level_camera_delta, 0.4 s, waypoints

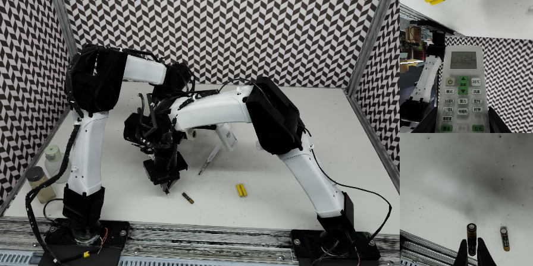R -93 658 530, -6 100 -2, 89 7 46, 9. L 48 539 670, 86 26 -43, 42 10 90, 53. Camera 707, 0 66 75, 100 0 0

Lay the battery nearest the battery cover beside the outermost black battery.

R512523502500500491498 L501500500501501499459
